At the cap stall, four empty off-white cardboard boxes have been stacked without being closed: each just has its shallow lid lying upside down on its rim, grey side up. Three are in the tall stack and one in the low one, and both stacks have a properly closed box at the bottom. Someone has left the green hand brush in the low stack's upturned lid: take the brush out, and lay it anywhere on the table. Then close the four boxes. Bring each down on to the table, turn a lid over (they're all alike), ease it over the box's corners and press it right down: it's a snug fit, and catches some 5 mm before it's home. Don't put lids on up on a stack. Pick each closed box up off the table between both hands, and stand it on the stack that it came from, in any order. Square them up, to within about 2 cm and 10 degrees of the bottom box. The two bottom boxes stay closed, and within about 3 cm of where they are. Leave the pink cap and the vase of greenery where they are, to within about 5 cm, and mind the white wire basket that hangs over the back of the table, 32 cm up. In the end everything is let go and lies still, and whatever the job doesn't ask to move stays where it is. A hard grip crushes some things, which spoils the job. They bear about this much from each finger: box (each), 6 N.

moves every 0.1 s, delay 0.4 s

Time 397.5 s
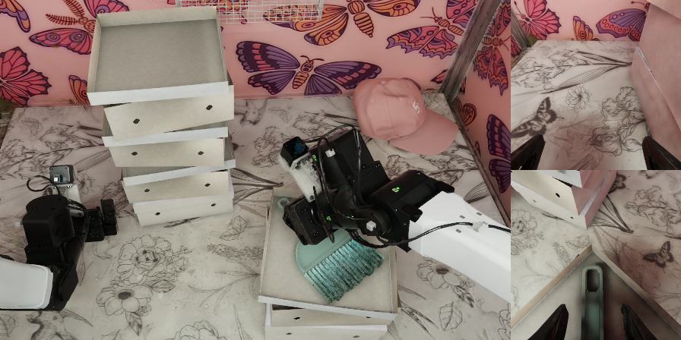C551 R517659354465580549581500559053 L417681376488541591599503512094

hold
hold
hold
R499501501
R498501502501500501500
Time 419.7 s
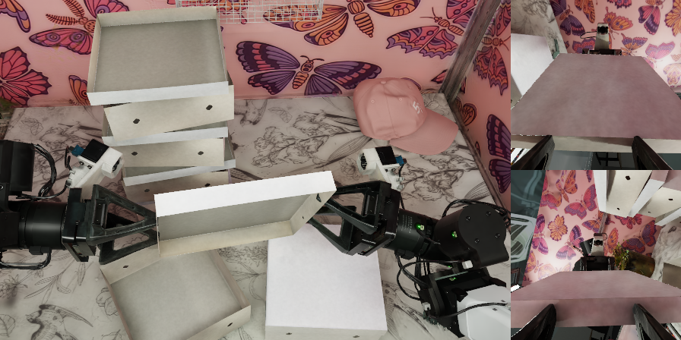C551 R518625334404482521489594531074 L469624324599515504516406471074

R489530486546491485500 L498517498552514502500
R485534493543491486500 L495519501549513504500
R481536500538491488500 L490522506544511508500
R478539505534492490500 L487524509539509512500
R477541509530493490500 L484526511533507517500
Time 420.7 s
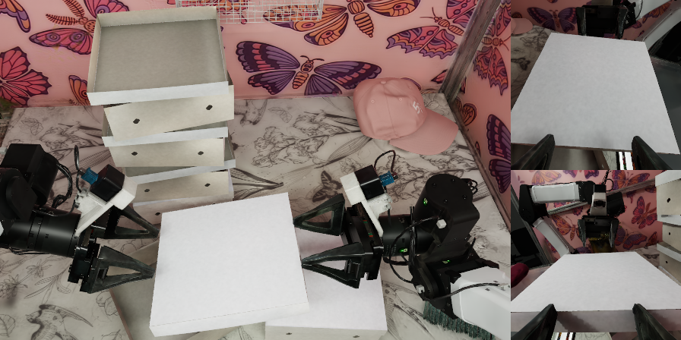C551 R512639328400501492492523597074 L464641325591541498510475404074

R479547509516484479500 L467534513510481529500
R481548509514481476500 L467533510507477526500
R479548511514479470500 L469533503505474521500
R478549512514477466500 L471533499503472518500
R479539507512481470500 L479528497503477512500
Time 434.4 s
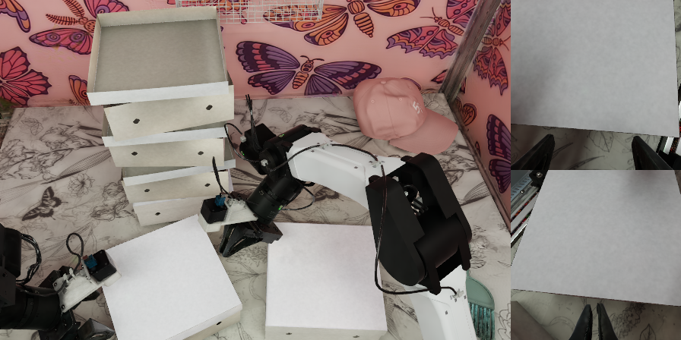C551 R486682347441569459450508586008 L438681319552582524551493414075

L499503499
L499502500
hold
hold
hold
R501498500500500499500 L499497499499499501493
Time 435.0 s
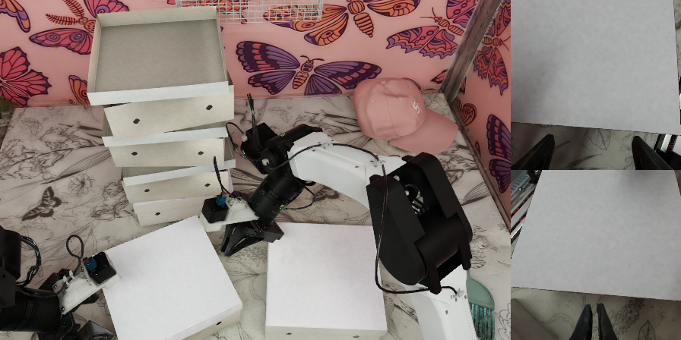C551 R486682347441570459450508586008 L438682318552582523551492414075

R502496502500501498500 L497495497498498502493
R508491499508500492500 L496488503498502508478
R512485497516500487500 L495480511498506514482
R512479488529498482500 L497474527502512522472
R508475481539496480500 L498477537504513527481
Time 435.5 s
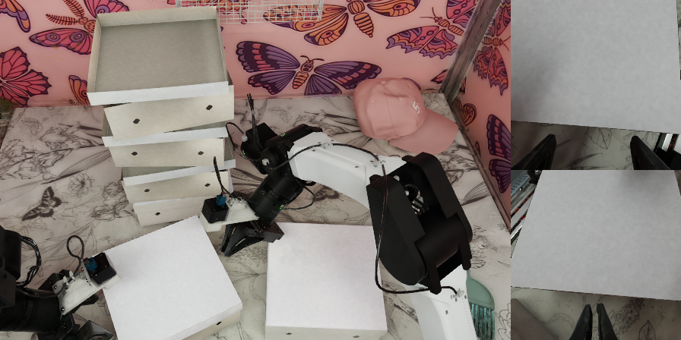C551 R487682347441570459450508586008 L438682318551583522551492414070

R496480474546495481500 L502486544508512530472
R488486477549495484500 L504491550512509530481
R487498481544497489492 L507498549514505525483
R486503487540499494492 L508502547515502520492
R489508498528502499500 L506507536512499513492
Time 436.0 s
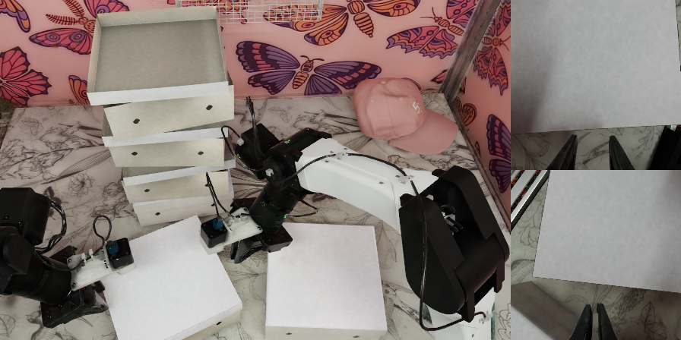C551 R491677339456587476445495583008 L439676324535593514534501406028

R488507506519503502500 L505508527509498507500
R486503513512504504500 L503506520507497503500
R486502514508504505500 L502507514505497501500
R486503512506504505500 L501509510503497500500
R487508510504503504500 L502510509502497500500
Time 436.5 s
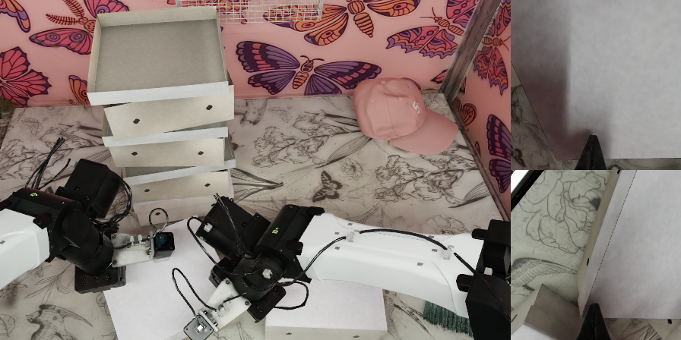C551 R490681323471595511431471566000 L443679337510598520517518403000

R487513509504503503500 L503512509502497499500
R487517509503502502500 L503515510502497499500
R488523508502502501500 L502519508
R489525508 L502523507
R492528505500502498500 L501525505499498500500
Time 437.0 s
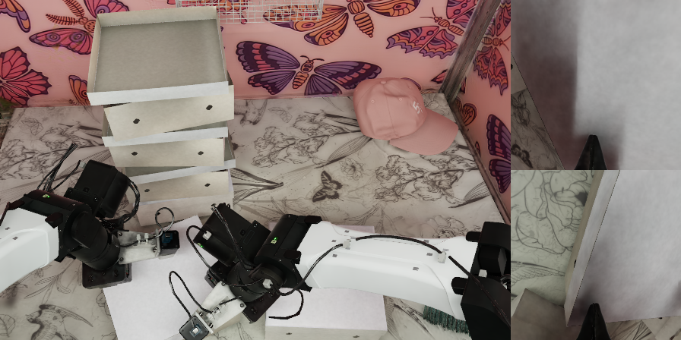C551 R487681326467593517433465565000 L443682340508597523517521404000

R497531502499502496500 L501526504498498501500
R504528498498502494500 L499522500496498502500
R509524495497502492500 L498518496495498502500
R514512490496502492500 L497507492494498502500
R519500485495502492500 L497496489494498502500
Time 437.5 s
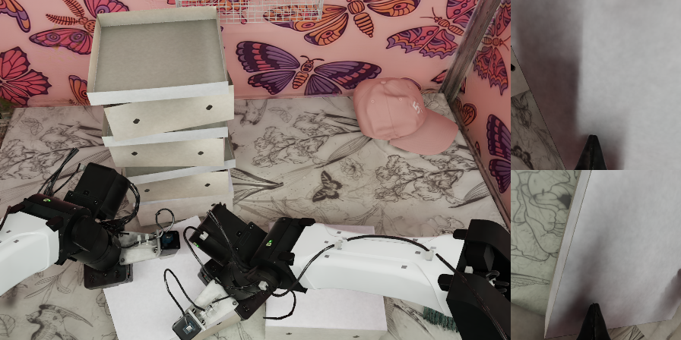C551 R484682328463591519435460565000 L443683341509596525517523404000

R522491488491505494500 L495486480493495498500
R525482490487508496500 L492478473493493494500
R519478506482515502500 L488473463494486485500
R512474522478522508500 L487472458497481477500
R503479538474527513500 L486486455499473470500
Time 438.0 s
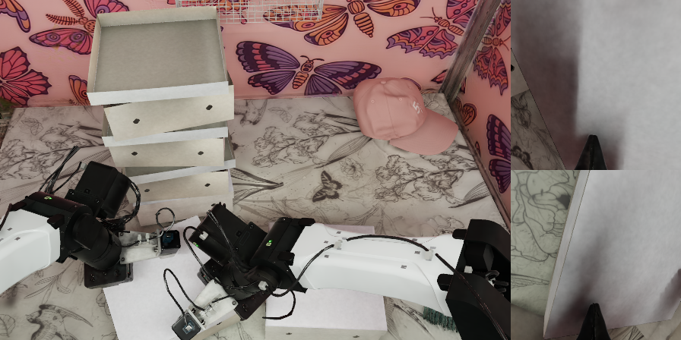C551 R485682328465592518435462565000 L443682340508597523517521404000

R497491543470529515500 L489501452500470465500
R490515541466527515500 L494518468503467463500
R485528536465524515500 L499526487508467462500
R480532524472518513500 L505529506508475469500
R477531515479512511500 L508527519509482476500
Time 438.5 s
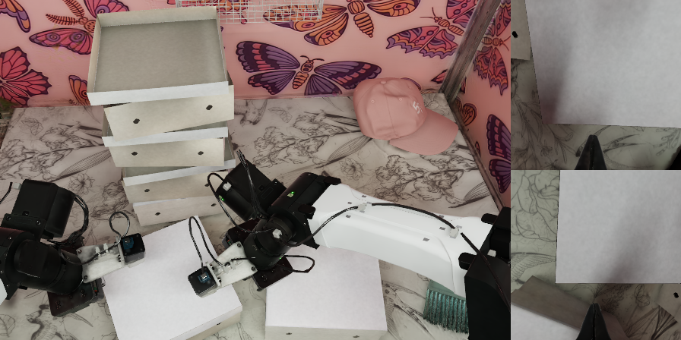C551 R493676336465594504452478585000 L436675326523593528542516411000

R478521506488507509500 L512516520507493484500
R478513503494504507500 L512510516505497490500
R482503504499503506500 L509500513505499494500
R486500504500502505500 L506496511504499496500
R488500502500501504500 L503494509504498496500
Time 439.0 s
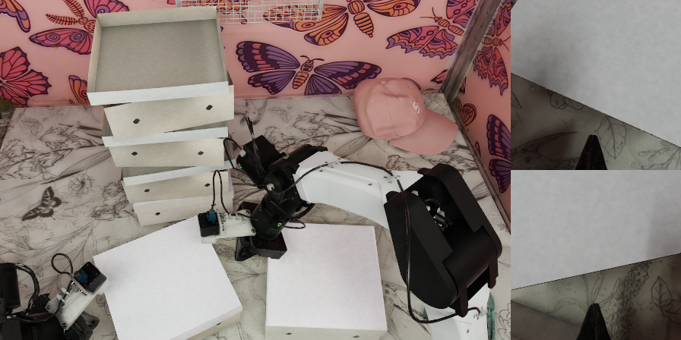C551 R492690347456588481479510597000 L434690319539581544576499435000

R490501501 L502494508503498497500
R490501500 L502495506502499497500
R491501500 L503495505502499497500
R492501500 L502496504502499497500
R495502500 L502497502
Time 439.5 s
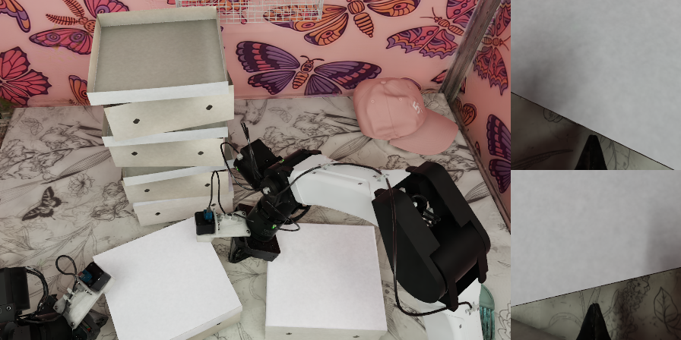C551 R489692348452586480481512597000 L436693321542578547576498435000

R497501501 L501498501
R498499502
R499499501
hold
hold
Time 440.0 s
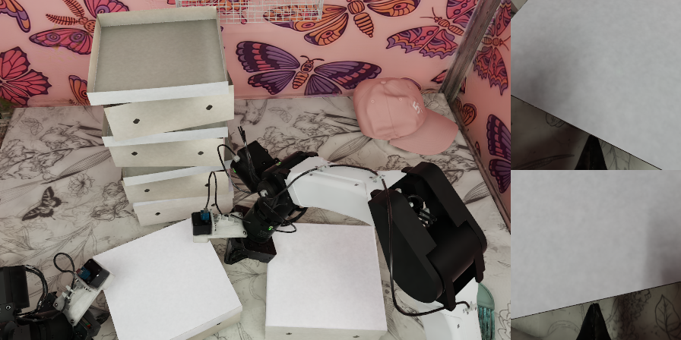C551 R487692348451585480481512597000 L436692322544576549577497436000

hold
hold
hold
hold
hold
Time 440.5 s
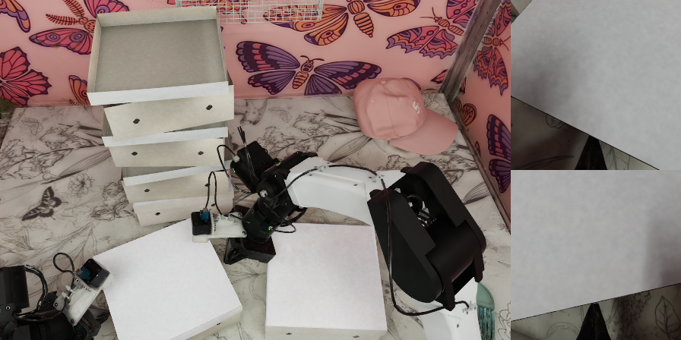C551 R487692348450584480481512597000 L436692323544575549577497436000

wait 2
R498499499 L499500501
R496499498500501499500 L499500502500498501500
R491498495499501500500 L503499503500499500500
R487498493499500501500 L506498505501499499500
R486497492498499502500 L508497504501500498500
R486495491498498504500 L509496503501501497500
R487489490497498504500 L509490502501502496500
R487484488496498505500 L510484500501503495500
R489472486496500505500 L510472500501502494500
R491463484495502506500 L509459501501502494500
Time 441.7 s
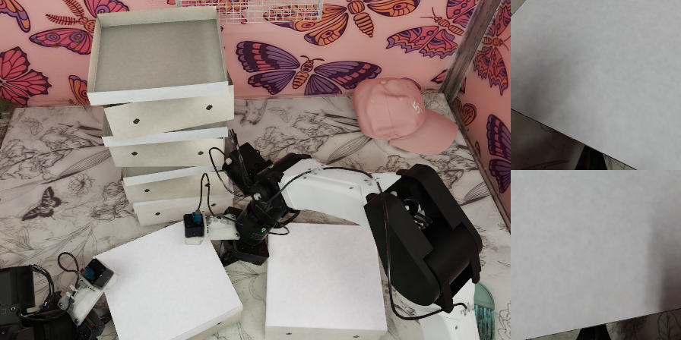C551 R484692346450584479481513597000 L438692322545575548576496436000

R496447482495505508500 L509444507503500493500
R498431482496508511500 L510437510504499492500
R508423482497510514500 L518435514505497490500
R517426481496512515500 L525434518507497489500
R529439480495511515500 L538439522508497488500
